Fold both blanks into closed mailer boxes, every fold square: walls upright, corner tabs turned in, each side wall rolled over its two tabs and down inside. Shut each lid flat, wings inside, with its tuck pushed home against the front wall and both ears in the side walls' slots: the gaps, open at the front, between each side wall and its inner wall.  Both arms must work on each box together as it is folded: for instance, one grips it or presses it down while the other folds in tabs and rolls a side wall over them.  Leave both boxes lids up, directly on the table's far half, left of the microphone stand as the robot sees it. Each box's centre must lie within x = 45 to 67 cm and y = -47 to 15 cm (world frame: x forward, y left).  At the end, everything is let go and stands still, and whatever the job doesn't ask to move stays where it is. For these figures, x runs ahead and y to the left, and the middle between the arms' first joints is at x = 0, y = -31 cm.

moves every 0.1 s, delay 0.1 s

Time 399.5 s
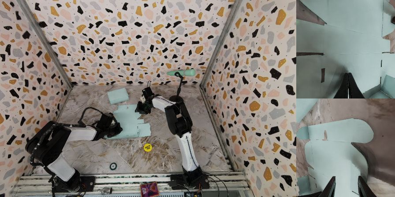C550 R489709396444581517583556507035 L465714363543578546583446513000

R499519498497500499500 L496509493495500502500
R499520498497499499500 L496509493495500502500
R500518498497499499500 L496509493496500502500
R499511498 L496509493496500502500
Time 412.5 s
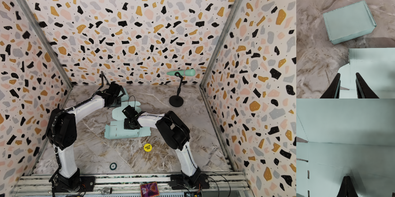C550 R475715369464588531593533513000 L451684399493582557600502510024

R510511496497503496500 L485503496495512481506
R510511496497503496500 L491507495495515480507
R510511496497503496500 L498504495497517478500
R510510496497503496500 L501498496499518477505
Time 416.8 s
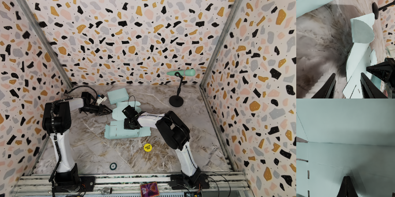C550 R475715369464588531593533513000 L443706393581557515558424471039

R510511496497503496500 L504508498496499506500
R510511496497503496500 L510508499497499505500
R510511496497503496500 L509507499498499504500
R510511496497503496500 L511506500499499504500
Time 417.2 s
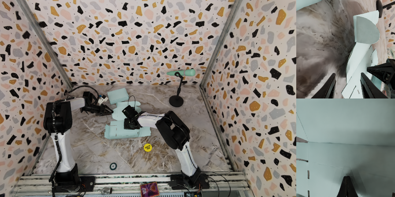C550 R475715369464588531593533513000 L445706393580558513559424473039

R510511496497503496500 L508506501500499504500
R510511496497503496500 L508507501500499504500
R510511496497503496500 L506507500500499504500
R510511496497503496500 L506507499499499504500
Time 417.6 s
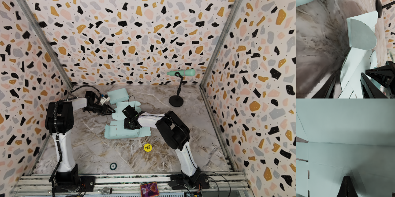C550 R475715369464588531593533513000 L448706393580558513559424473039

R510511496497503496500 L506507499499498504500
R510511496497503496500 L507507499499498504500
R510511496497503496500 L508507499500499504500
R510511496497503496500 L505507498500499504500
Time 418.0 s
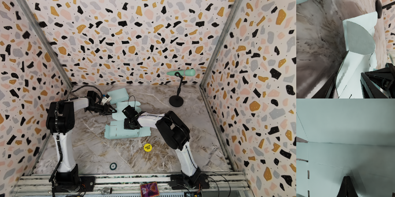C550 R475715369464588531593533513000 L450706394580558513559424474039

R510511496497503496500 L502507498500499504500
R510511496497503496500 L500507498500499504500
R510511496497503496500 L499507498500499504485
R510511496497503496500 L499506498500499504485
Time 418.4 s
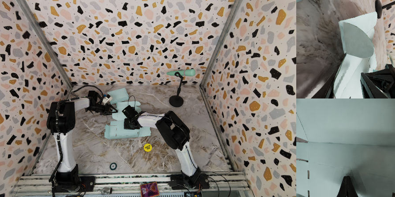C550 R475715369464588531593533513000 L451706394580558513560424474032

R510511496497503496500 L499506498500499504492
R510511496497503496500 L499505498500499504500
R510511496497503496500 L500502499
R510511496497503496500
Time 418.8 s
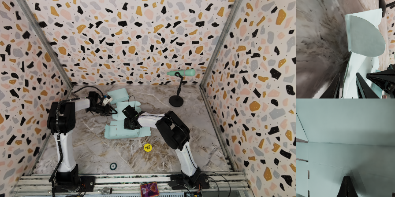C550 R475715369464588531593533513000 L451709393578561513562426475025

R510510496497503496500 L499496501501500501488
R510511496497503496500 L499495501501500500488
R510511496497503496500 L500495501501500499493
R510511496497503496500 L500495501
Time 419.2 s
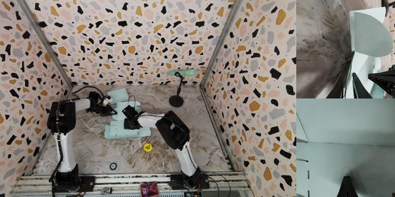C550 R475715369464588531593533513000 L451710393577562513563426475013

R510511496497503496500 L500495501
R510510496497503496500 L500495501
R510511496497503496500 L500495501501500499488
R510511496497503496500 L500495501501500499488
R510511496497503496500 L500497500
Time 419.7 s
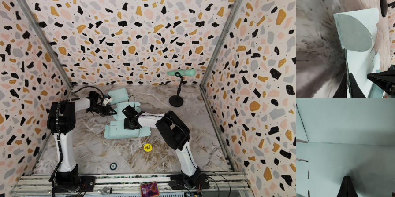C550 R475715369464588531593534513000 L451708393578561513562426475001

R511510495497503495500
R510510495497503495500
R510510495497503495500
R510510495497502495500
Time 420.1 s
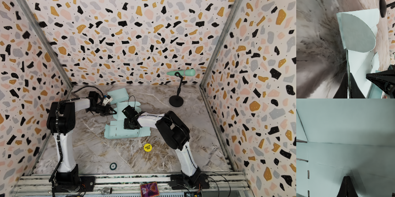C550 R475715369464588531593534512000 L451708393578561513562426475001

R510510495497502495500
R510510495497502495500
R510510495497502495500
R510510495497502495500
R510510495497502495500
R511510495497502495500
R510510495497502495500
R510510495497502495500
R510510495497502496500
R511510495497502495500
R510510495497502495500
R510510495497502495500
R510510495497502495500
R511510495497502495500
R511510495497502495500 L500498500500499504500
R510510495497502495500 L500496500499497507500
R511510495497502495500 L499496500499495511500
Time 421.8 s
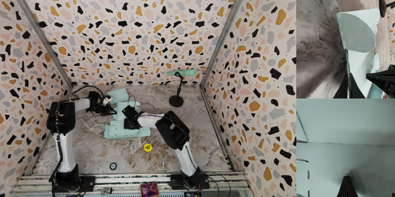C550 R474715369464588531593534511000 L451708393577562514564427474001

R511511495497502495500 L499498500498494512500
R511510494497501495500 L499501500497493512500
R511510494497501495500 L498504500496493512500
R511511494497501495500 L498505499496492513500
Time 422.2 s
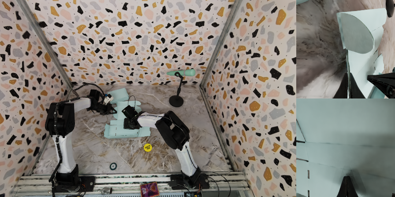C550 R474715370464588532593534511000 L452706393569570517572435476001

R511510494497501495500 L498505499496492513500
R511511494497501495500 L498505499496492514500
R511510494497501495500 L498506499496492513500
R511510494497501495500 L498507500496492514500
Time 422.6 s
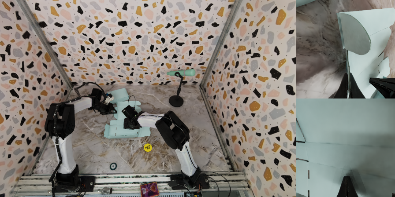C550 R474715370464588532593534511000 L452706393560578520580444480001

R511510494497501495500 L498507500496491514500
R511510494497501495500 L497506500496491514500
R511510494497501495500 L497504499496491514500
R511511494497501495500 L497503499496491514500
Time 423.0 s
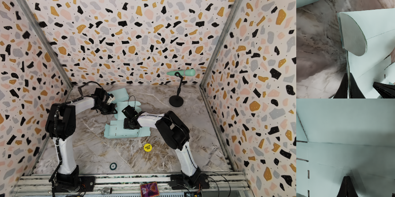C550 R474715370464588532593534511000 L453707393549584522587454485001

R511510494497501495500 L497502499495491514500
R511510494497501495500 L497502499495491513500
R511511494497501495500 L497502499496491513500
R511510494497501495500 L497502499496492513500
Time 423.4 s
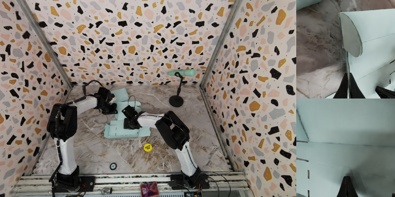C550 R474715370464588532593534511000 L453707393537590524593464490001

R511511494497501495500 L496502499496491513500
R511510494497501495500 L496502499496491513500
R511510494497501495500 L496502500496491513500
R511510494497501495500 L496503500496491513500
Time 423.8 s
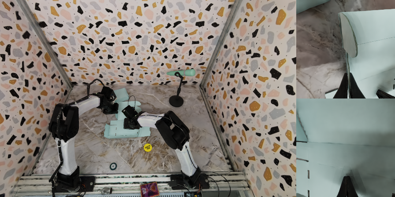C550 R474715370464588532593534511000 L453706393526593525596474494001

R511510494497501495500 L496505500496491513500
R511510494497501495500 L496508500496491513500
R511510494497501495500 L496510501495492512500
R511510494497501495500 L496512501495492512500
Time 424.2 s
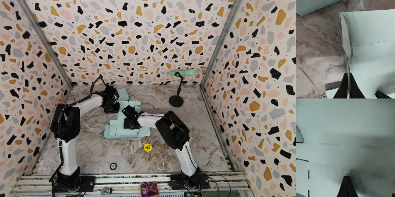C550 R474715370464588532593534511000 L454704393516595525599484499001

R511510494497501495500 L496512501496492512500
R511510494497501495500 L497512501496492512500
R511510494497501495500 L496512501496492512500
R511510494497501495500 L496512501496492512500
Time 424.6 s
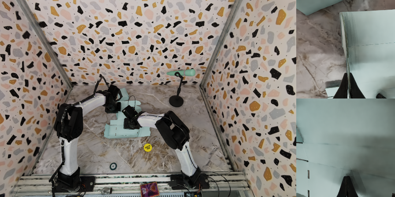C550 R474715370464588532593534511000 L454704393507597524600492503001

R511510494497501495500 L496512501497492512500
R511510494497501495500 L496512501497492512500
R511510494497501495500 L496512501497492511500
R511510494497501495500 L496512501497492511500
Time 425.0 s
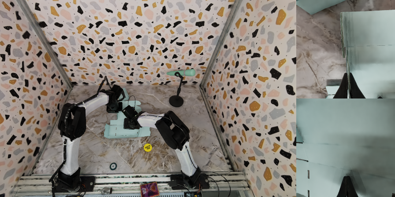C550 R474715370464588532593534511000 L454704393498597523600500506001

R511510494497501495500 L496512501497492511500
R511510494497501495500 L496512501498492512500
R511510494497501495500 L496512501498492512500
R511510494497501495500 L496506500496493509500
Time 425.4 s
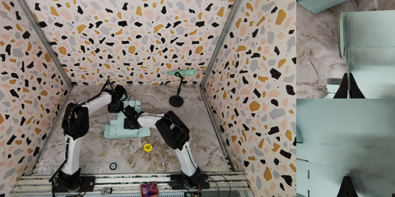C550 R474715370464588532593534511000 L455704393490597522599508509001

R511510494497501495500 L495501500493494507500
R511510494497501495500 L495496497492495505500
R511510494497501495500 L496493495492496504500
R511510494497501495500 L496494491492496503500
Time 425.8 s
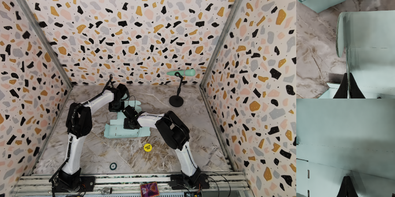C550 R474715370464588532593534511000 L455702392487598516599511509001

R511510493497501495500 L497495490492496503500
R511510493497501495500 L497497489493496503500
R511510493497501495500 L497499489493495503500
R511510493496501495500 L497500491495495503500
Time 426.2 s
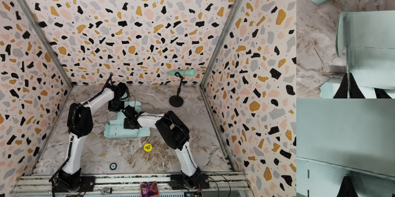C550 R474715370464588532593534511000 L455699389487599510599512508001

R511510493496501495500 L497500492495495503500
R511510493496501495500 L497501491495495503500
R511510493496501495500 L497501490494495503500
R511510493496501495500 L497502489494495503500
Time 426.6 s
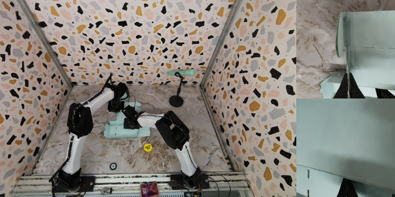C550 R474715370464588532593534511000 L455699387488599507599512508001

R511510493496501495500 L497502488494495503500
R511510493496501495500 L497502489494495503500
R511510493496501495500 L497502490495495503500
R511510493496501495500 L497502490495495503500
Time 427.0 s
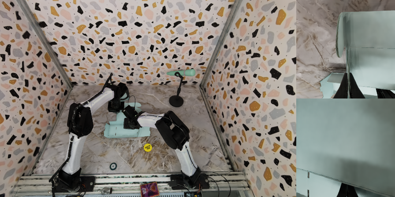C550 R474715370464588532593534511000 L455699387488599506599512508001

R511510493496501495500 L497502491495495503500
R511510493497501495500 L497502491495495503500
R511510493496501495500 L497502491495495503500
R511510493496501495500 L497502492496495503500
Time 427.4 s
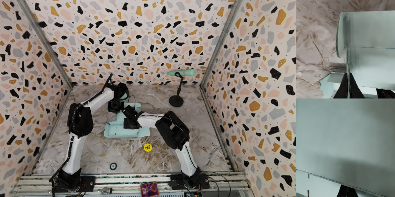C550 R474715370464588532593534511000 L455699386487599504599513509001

R511510493496501495500 L497502494497496502500
R512510493496501495500 L498501496498498502500
R512510493496501495500 L499501498
R512510493496501495500
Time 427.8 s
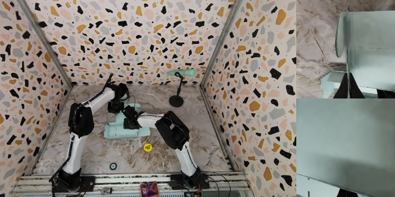C550 R474715370464588532593534511000 L455700385485599502598514512001

R511511493496501495500
R511510493496501495500
R511510493496501495500
R512510493496501495500
R511496492497501495500
R511482490497501495500
R511473490498501495500
